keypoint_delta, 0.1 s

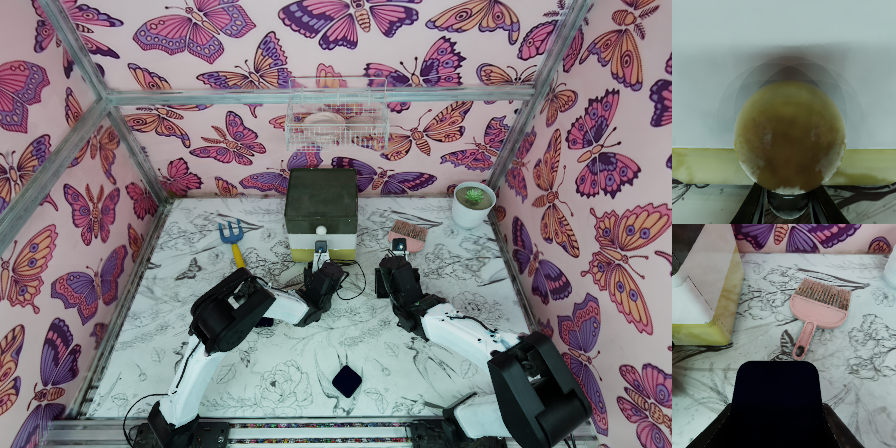R 142 781 478, 1 59 81, 100 -1 0, 58. L -47 869 572, 0 37 93, 100 0 -1, 29. Camera 907, -1 77 64, 100 1 0

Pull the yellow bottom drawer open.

R500500500541500500459500500 L500495489470495502529496501
